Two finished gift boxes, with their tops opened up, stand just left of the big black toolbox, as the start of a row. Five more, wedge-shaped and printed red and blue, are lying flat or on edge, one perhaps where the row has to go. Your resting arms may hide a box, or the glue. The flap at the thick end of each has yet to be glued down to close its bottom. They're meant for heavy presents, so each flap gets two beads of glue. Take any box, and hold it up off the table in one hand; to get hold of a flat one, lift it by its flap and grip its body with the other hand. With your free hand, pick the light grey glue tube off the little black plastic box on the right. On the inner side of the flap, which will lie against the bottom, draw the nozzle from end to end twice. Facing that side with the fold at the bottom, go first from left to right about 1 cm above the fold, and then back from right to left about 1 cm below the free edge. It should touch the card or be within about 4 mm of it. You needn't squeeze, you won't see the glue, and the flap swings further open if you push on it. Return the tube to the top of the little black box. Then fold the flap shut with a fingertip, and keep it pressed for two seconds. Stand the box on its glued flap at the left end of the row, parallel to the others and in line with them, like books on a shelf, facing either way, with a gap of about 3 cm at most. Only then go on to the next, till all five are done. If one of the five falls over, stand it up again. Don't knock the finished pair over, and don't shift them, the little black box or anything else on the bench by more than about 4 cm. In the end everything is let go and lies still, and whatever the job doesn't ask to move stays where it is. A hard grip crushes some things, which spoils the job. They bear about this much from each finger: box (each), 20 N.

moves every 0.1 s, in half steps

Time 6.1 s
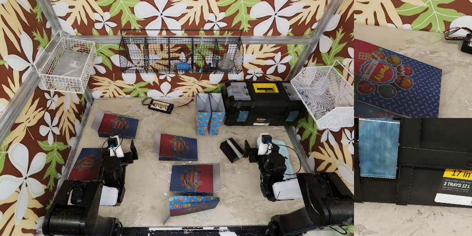C551 R593690372505520598600491497095 L440688368489517598599494512095

R490494490493496505485 L508498497491498494485
R480490479484492511485 L515496495483496487485
R472482470477490516492 L521490494476492480492
R465486466471488519500 L524486496473488474500
R459504463459486522500 L521500492462484472500
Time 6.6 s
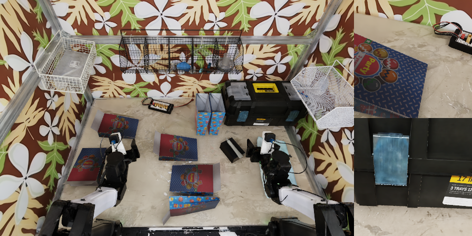C551 R590683368500525597600497500081 L446684368491526596598486513080

R456518457451486521500 L520514484454482472500
R454518449445486524500 L519518480450480470500
R451514442443486524500 L518516478448480469500
R450510436439488525500 L520512474450480468500
R449508430438488525500 L519508472450480468500
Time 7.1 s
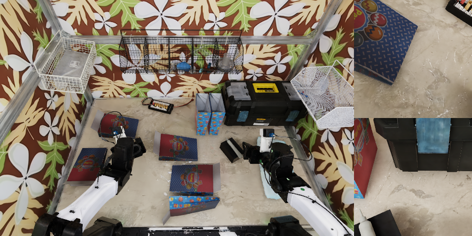C551 R581679362487547587599512508081 L452684367492552585593473525080

R448506426436490526500 L523508469450480468500
R449504422438492525500 L525508469450480468500
R449500420437492523500 L529510468450482468500
R451496421437494521500 L532508466449484466500
R451494421436496520500 L535504467451484466500
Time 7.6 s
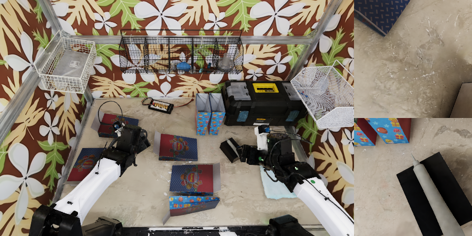C551 R571676352474570566595529507081 L458683365497574567583465542080

R451492421436496520500 L537500467451484466500
R468500437452498515500 L525502471463488476500
R475498439455500512500 L523502469466490478500
R475498441457500510500 L521500472468490479500
R470488446459500509500 L524494477470490479500
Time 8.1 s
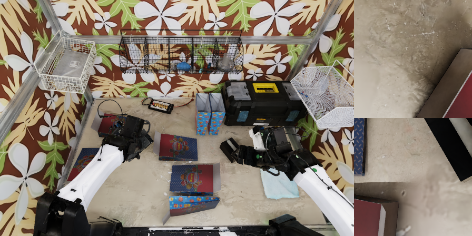C551 R564674343467583545593537499081 L463683361505586550575463556080

R478488459471500507500 L518492485479492483500
R483492462475500507500 L513492483481494485500
R485494464476500504500 L511492484483494487500
R484490468478500504500 L512490490484494489500
R485486472481500506500 L511490492486494490500
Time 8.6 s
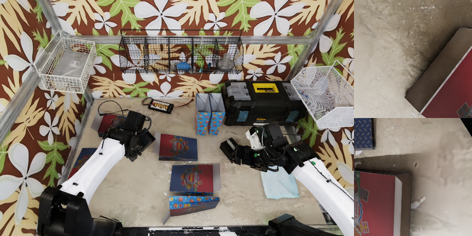C551 R561673338464587533592540494081 L467682360512590541570463561080

R487488472481500506500 L511490492486494490500
R487488472480498504500 L508490490486494490500
R485488472480498504500 L509490492486494490500
R488490478486498502500 L505490493491496494500
R494492481490500502500 L501492494493496495500
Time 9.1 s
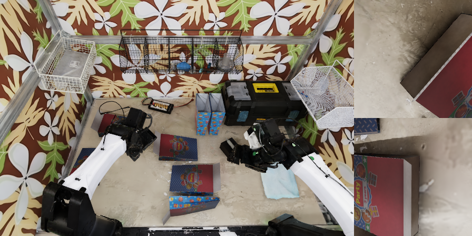C551 R559671336463589526591541491081 L469682359515592536567464564080

R497494484492500501500 L497492494495496497500
R498494488 L495492497
R496494491 L496490499
R496494491 L496490499
R497494492 L496490501
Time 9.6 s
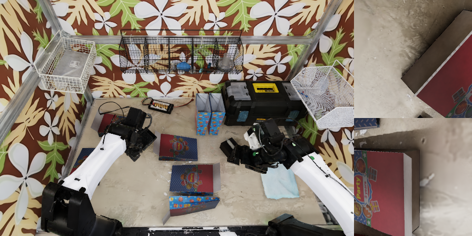C551 R558671335463590524591541489081 L469681358516592534566464566080

R499496494 L496494501
R499498496
hold
hold
hold
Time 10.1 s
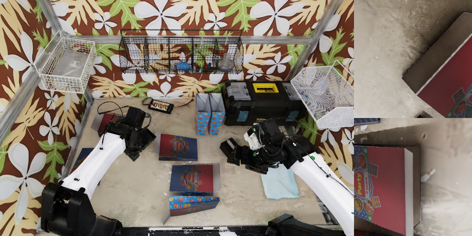C551 R558671334462590523591541489081 L469681358516593534566464566080

hold
R489528504498498502500
R474554505496496503500
R473562507494496503500
R467572510494496503500
R464572517497498507500
R468564514499498506500
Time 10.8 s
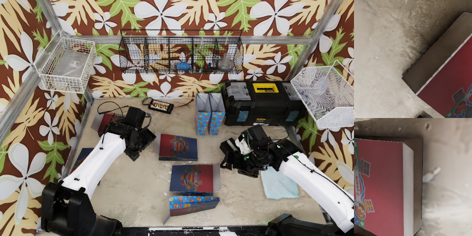C551 R553683334461591516591541490081 L469681358516593534566464566080

R466568514499498506500
R465564519501498506500
R466560516501498506500
R470552515
R470542515505500505500
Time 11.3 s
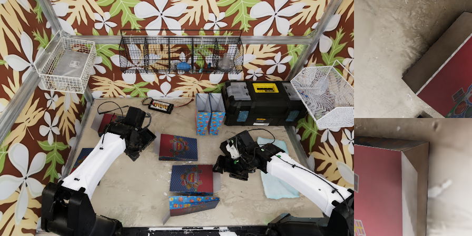C551 R547694335459590513590542491081 L469681358516593534566464566080

R472538513505500505500
R475536510
R481532509
R489524508
R493522507
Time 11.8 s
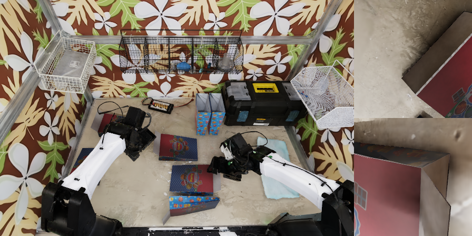C551 R543698337457589514589544492081 L469681358516593534566464566080

R495524505
R494528503
R494530501
R496530501
R498524502
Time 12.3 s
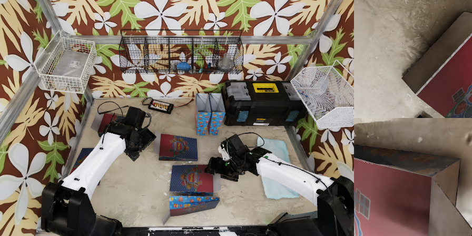C551 R540701337456589513589545492081 L469681358516593534566464566080

R505520503
R507516503
R508516501
R508516501
R508516499
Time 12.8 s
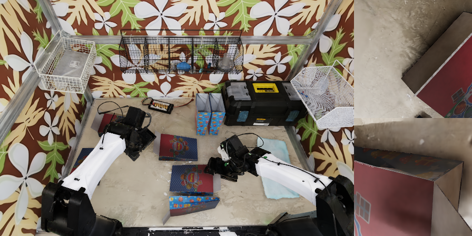C551 R540702337456589514589545492081 L469681358516593534566464566080

R508512499
R504508501
R503504504
hold
hold
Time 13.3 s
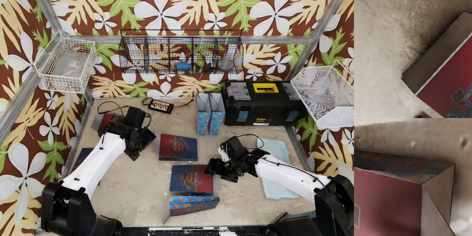C551 R541703337457589514589544491081 L469681358516593534566464566080

hold
hold
R502500498500500498460
R502500498500500498460
R500500498500500500460
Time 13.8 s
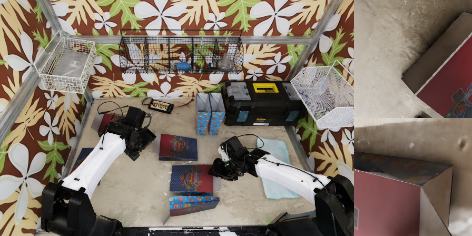C551 R541703337458589515589544491036 L469681358516593534566464566080

R500500498498500500464
R500500498498500500475
R500500498498500500495
hold
hold
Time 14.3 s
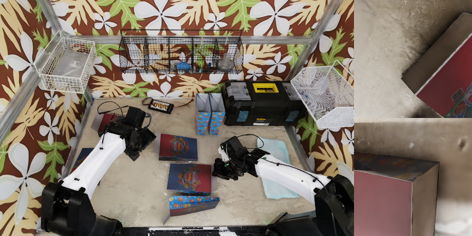C551 R541703337458589515589544491002 L469681358516593534566464566080

hold
hold
hold
hold
hold
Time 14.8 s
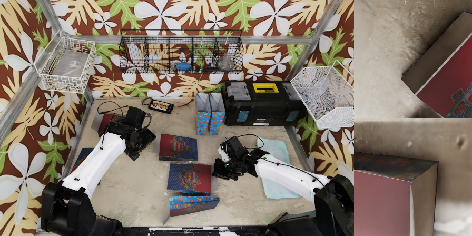C551 R541703337458590514590543491002 L469681358516593534566464566080

hold
hold
hold
R498498502502500500496 L509498496491498494500
L517496495483496487500
R498488502 L525494490474494482500
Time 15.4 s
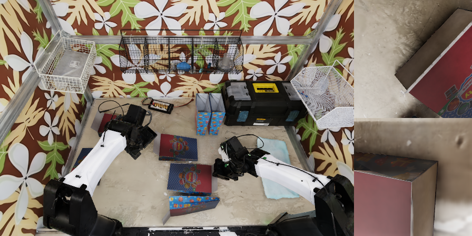C551 R541703337458590514590543491001 L470679360519593532564464568080

R496478501 L525498479470492479500
R492460501504498501500 L524500473466490478500
R488442502511494502508 L525500469464490478500
R492438501523486504500 L525500469463490476500
R498438500536478506500 L527498467461490476500
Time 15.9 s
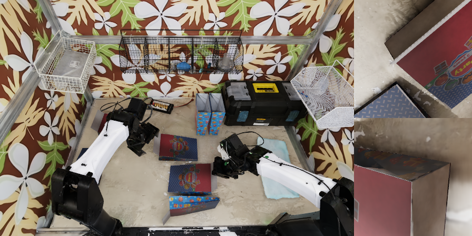C551 R539697337457589516589545496002 L475678359530594518556467576080

R506444497544474506500 L527498467461490476500
R509454496547470504500 L527496467461490476500
R509462494547468504500 L529496466461492476500
R506462499549466503500 L528494464461492475500
R506460501552466505500 L529494466461490475500
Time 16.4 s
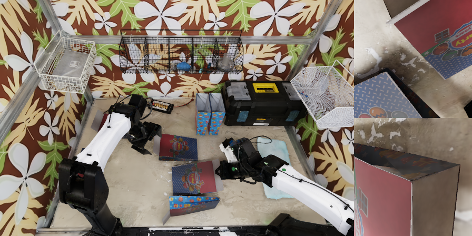C551 R542689334450582528587545521002 L480677358542591504548474584080

R506458501554466507500 L529494466461490475500
R508456501556466506500 L529492466459490475500
R508454501556466506500 L530490466459490475500
R508454501554466509500 L530490466459490475500
R506454499554464509500 L530488466459490475500
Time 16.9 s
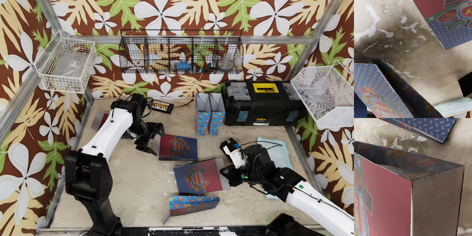C551 R545683332442571540579537548002 L486675356554583491541483590080

R505454495554464509500 L531486468459490475500
R503452491554462509500 L529486468459490473500
R502452489554460509500 L529486468457490473500
R500452490554460509500 L529484468457490473500
R495462493542468509500 L521486472466492480500
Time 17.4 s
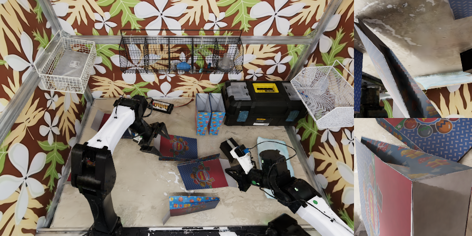C551 R548677330433558546568523570002 L491674354566572480535494593080

R492464491540470507500 L521484472468492481500
R492464491538470507500 L520484474469492483500
R496464491538472507500 L520486474467492484500
R495468493530478509500 L514492477469494487500
R492468491530478509500 L514490477471494487500
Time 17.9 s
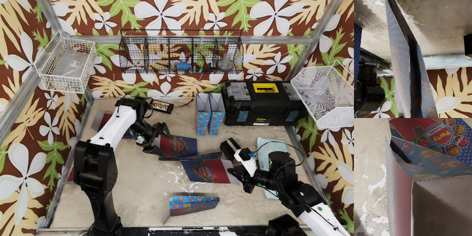C551 R549673329426549546559513580002 L494673353572565475532500595080

R492470491530478507500 L514488477473494487500
R496468491532476507500 L516486477471492485500
R496468491534476506500 L516488477469492485500
R494474491528480507500 L512492477472494489500
R492480491521484506500 L508496478474496492500
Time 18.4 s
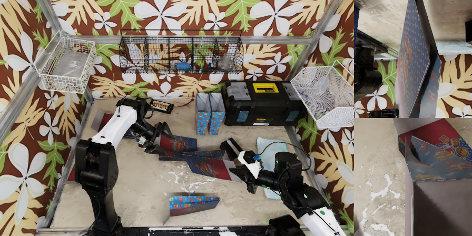C551 R550670328422543545552504585002 L496672352577559473530504595080

R491484494515488505500 L504496477479496496500
R493484497513492506500 L502496479479496496500
R493486497513492504500 L502496479481498497500
R494486499513494504500 L502496479481498497500
R496488499511496504500 L501498482484498499500
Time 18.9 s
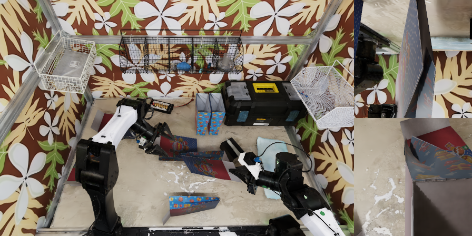C551 R549669327420540544549501587002 L496671351577556471530508595080

R496492501507498503500 L501500486487498498500
R498494500 L500502490492498499500
L501504494
hold
hold
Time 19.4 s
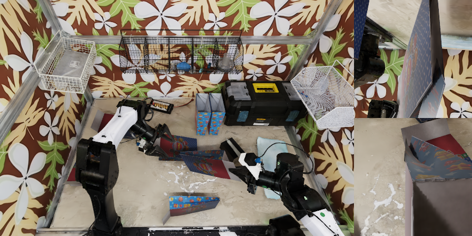C551 R549668327419538545548499588002 L496671350578554469529513595080

hold
L529504505506508501495
L558508508511516502495
L570510514513518502495
L579518510514516501495
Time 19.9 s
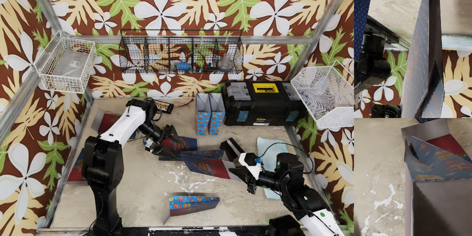C551 R549668327419538545548499588002 L504673349575555464535513593074

L572526507515510503495
L550520509513504502495
L542530509511500502495
L539538503509498503495
L538540499509498503495
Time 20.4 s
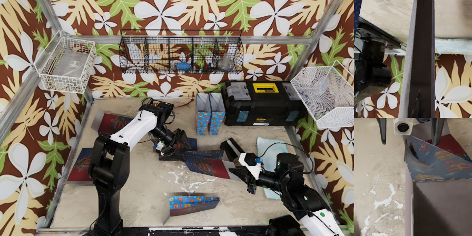C551 R549668327419538545548499588002 L514678347574555462538513592065

L531522505513500502495
L528512507514500499495
L524506510516498499495
L521510506514498499495
L521506506514500499495
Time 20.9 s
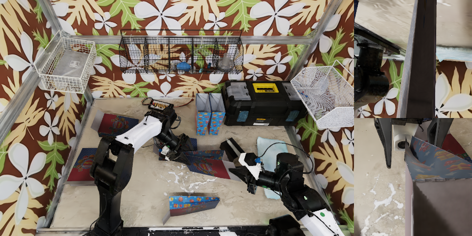C551 R549668327419538544548499588002 L518683345574555461538514592056

L521500506516500499495
L519498507516500499495
L517500505514500499495
L517498505514500499495
L514494508516500499495
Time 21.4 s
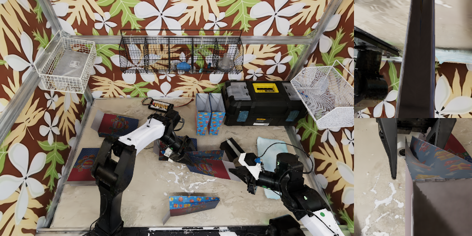C551 R549668327419538544548500588002 L521685344573556461538514592047

L510492508514500499495
L506490511514500499495
L504488511514500499495
L504488511516500499495
L504488511516500499495
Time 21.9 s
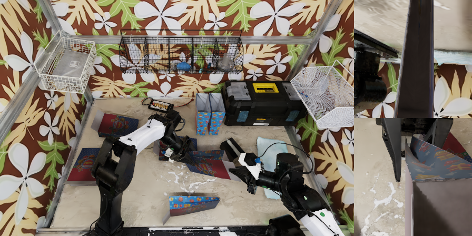C551 R549668327419538545548500588002 L522686344573556462538513592038

L504488509514500499495
L503486506510500498495
L500490502506500499495
L500494502502500500495
L500500500500500500495
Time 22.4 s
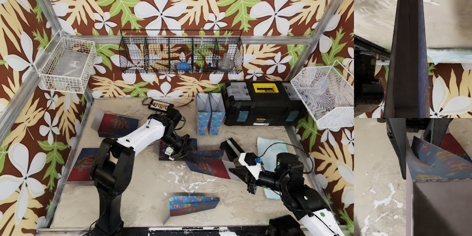C551 R549668327419538545548499588002 L522684345574558465538508592029

L500500500500500500495
hold
hold
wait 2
L500500500500500500495
L500500500500500500495
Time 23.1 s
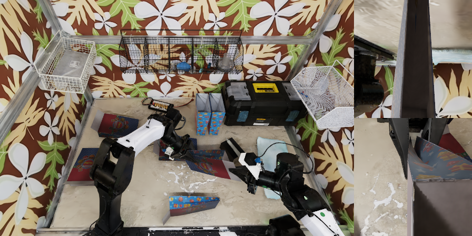C551 R549668327419538545548500588002 L522684345574558465538508592024

L500500500500500500494
L500500498498500500495
L500500498498500500495
L500500498498500500507
hold
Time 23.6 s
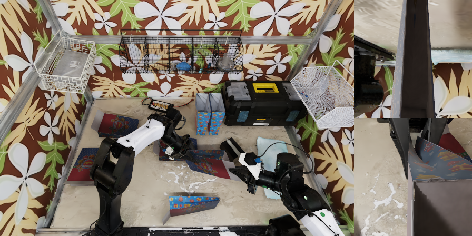C551 R549668327419538545548500588002 L522684345574558465538507592023

hold
hold
R500500500502498500540
R500500500502498500540
R500500500500498500535
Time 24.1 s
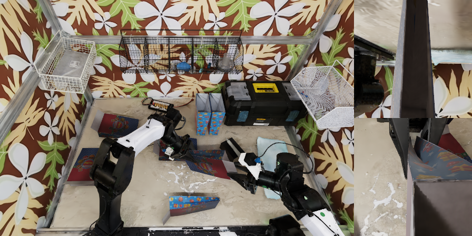C551 R549668327419538545548499588044 L522684345573558465537508592023

R500500500500500500514
R500500498500500502508
hold
hold
hold
